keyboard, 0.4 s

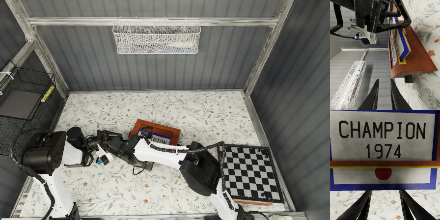R -91 810 371, 14 93 35, 95 -3 -31, 60. L -215 766 465, 96 3 28, -3 100 -2, 25. Camera 882, 0 77 63, 100 0 0

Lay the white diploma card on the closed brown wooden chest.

R> d3 w9 x1
